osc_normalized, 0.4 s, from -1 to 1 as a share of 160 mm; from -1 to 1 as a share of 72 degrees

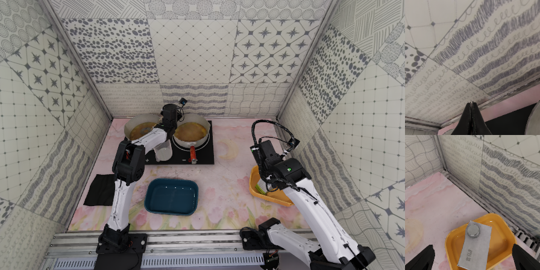R 226 -348 289, 57 -59 -57, -71 -70 1, 93. L 644 132 201, 97 11 -21, -7 -71 -70, 4. Camera -127 -21 890, 63 -2 -78, -2 -100 1

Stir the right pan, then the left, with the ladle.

[0.000, 0.000, 0.000, 0.000, 0.000, 0.000, -1.00, 0.017, -0.052, -0.090, 0.044, -0.008, 0.006, 1.00]
